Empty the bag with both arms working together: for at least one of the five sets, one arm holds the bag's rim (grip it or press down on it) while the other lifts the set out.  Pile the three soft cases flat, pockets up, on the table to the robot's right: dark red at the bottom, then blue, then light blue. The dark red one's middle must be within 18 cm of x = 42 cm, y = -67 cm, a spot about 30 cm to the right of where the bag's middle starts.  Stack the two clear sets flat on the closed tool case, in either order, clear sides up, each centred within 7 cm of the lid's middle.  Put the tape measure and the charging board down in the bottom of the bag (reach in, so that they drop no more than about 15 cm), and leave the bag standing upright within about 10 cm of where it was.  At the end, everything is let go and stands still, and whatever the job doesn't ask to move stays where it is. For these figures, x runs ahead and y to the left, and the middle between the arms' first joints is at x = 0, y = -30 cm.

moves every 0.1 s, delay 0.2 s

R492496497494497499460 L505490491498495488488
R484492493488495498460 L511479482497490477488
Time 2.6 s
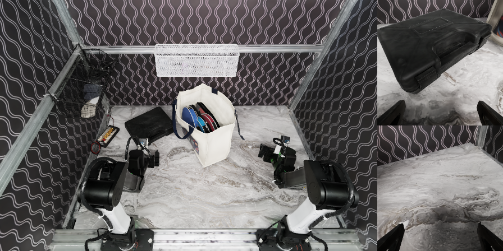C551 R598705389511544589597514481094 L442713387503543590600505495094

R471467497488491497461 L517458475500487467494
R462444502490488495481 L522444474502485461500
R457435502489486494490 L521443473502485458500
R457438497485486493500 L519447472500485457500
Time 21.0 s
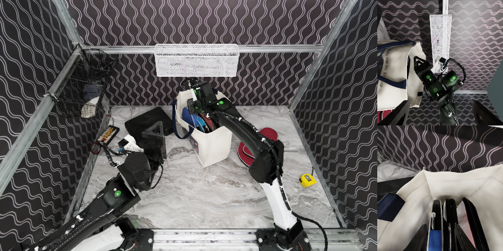C551 R498660422469561573592499540036 L475633358519504598502400504083

R498500492497498499500
R498499493
R498499493
R498499494
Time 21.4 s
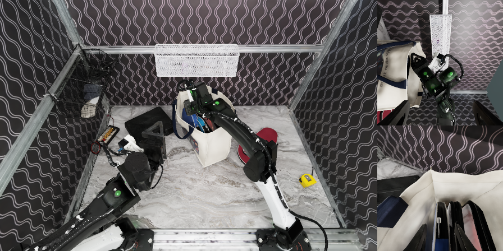C551 R495662423469562572591496542036 L475633358519504598502400504083

R498502495
R498504496
R498502497
R498501499
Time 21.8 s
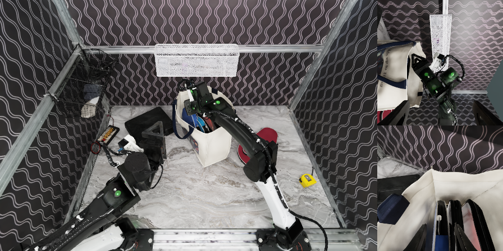C551 R495661422469563571590496543036 L475633358519504598502400504083

R499502500
hold
hold
hold
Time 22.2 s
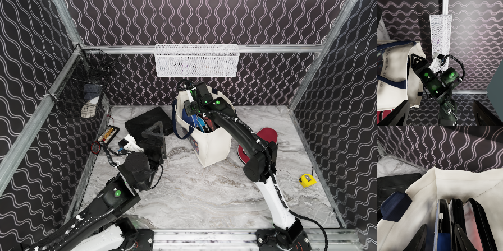C551 R495662421468563571590497544036 L475633358519504598502400504083

R501514501498501499500
R502527502495501498500
R502536501493500497500
R503536502493500497500
R503533502494500497500
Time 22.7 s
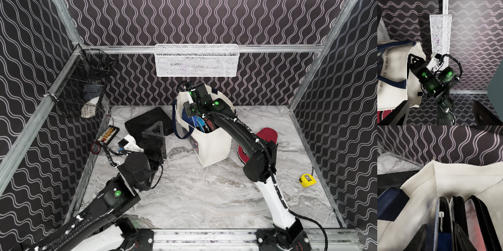C551 R495666421469566569590497543036 L475633358519504598502400504083

R503530503495501497500
R503520503497501498500
R504512503
R505506503
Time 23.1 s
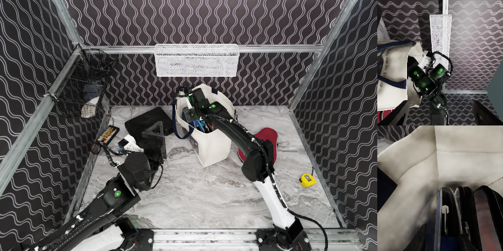C551 R494675421471571564590497544036 L475633358519504598502400504083

R505504503
R505503502499501500495
R504503502499501500495
R503503501499501500491
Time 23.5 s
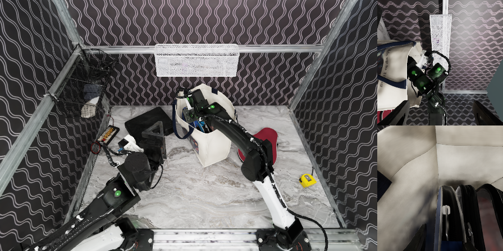C551 R494677421471571564590497544035 L475633358519504598502400504083

R503503501499500500491
R503503501499500500491
R502502501500500500491
R502501500500500499491
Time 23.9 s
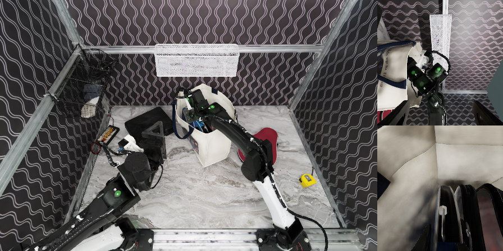C551 R494677421471571564590497544023 L475633358519504598502400504083

R501501498499500499491
R501501497499500499493
R501501497499500499494
R501501497499500499495
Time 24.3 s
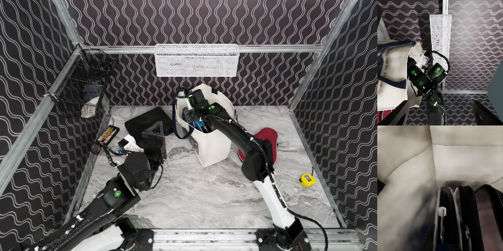C551 R494677422471571564590498544013 L475633358519504598502400504083

R501501498499500499495
R501501498499500499495
R502492496500500499506
R502483494501499500500
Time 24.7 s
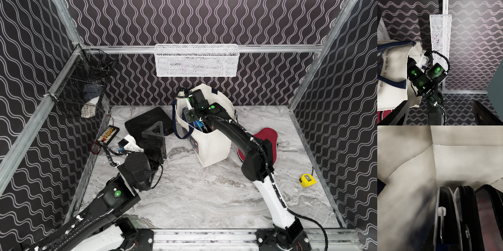C551 R494677422471571564590498544011 L475633358519504598502400504083

R503467491504499501500
R504452489507499502500
R504428485512499503500
R502407484517499506500
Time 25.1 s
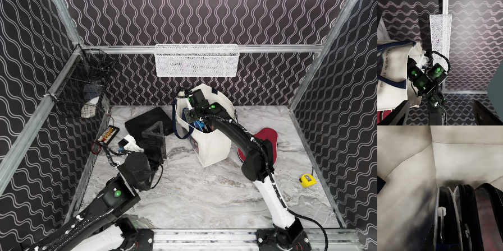C551 R495677421471572563590497544012 L475633358519504598502400504083

R499388483523498508500
R497378481526498509500
R497375478528498510500
R498377477528498510500
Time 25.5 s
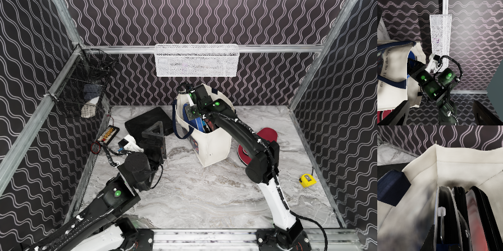C551 R496663417470567568590495544012 L475633358519504598502400504083

R500380477530497509500
R500381477531497509500
R502380474535496507500
R502374473539495506500
